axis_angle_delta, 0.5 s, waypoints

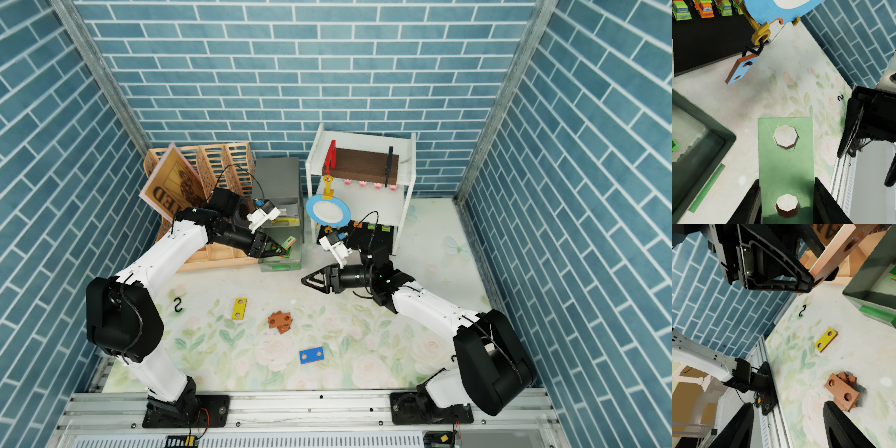R 257 -3 209, 8 96 -26, 59 -26 -77, 51. L 344 83 213, 4 -82 -57, -66 -45 60, 34. Camera -128 -60 894, 64 -1 -77, -1 -100 1

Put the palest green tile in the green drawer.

right position: -1.7 3.5 -7.5; rotation: -0.51 -0.57 0.64 42.9; gripper: 5.1
left position: 6.7 3.6 -4.9; rotation: 0.69 -0.60 -0.40 41.7; gripper: 2.8
